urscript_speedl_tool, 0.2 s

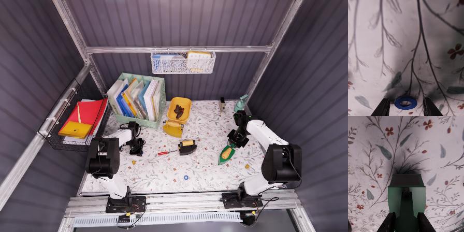R 358 781 407, 0 100 0, 72 0 -70, 24. L -221 869 403, 14 99 1, -3 0 100, 39. Camera 883, 0 78 63, 100 0 0

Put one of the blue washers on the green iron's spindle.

speedl(in_tool([0.000, 0.000, 0.000, 0.00, 0.00, 0.00]), a=5) # right
rq_move(212) # right
speedl(in_tool([0.000, -0.005, -0.008, 0.02, -0.01, 0.01]), a=5) # left
rq_move(195) # left
